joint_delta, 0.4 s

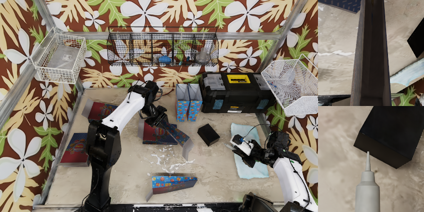R joints -25 59 36 -43 -38 -74, 240 -294 114, 53 43 -73, 78 -58 22, 17. L joints -26 119 109 -72 39 -69, 340 25 164, -19 -60 -78, 68 -65 33, 23. Camera -107 68 878, 62 -1 -78, -1 -100 0

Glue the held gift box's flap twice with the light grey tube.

R521608564601515628496 L482512533522458427497
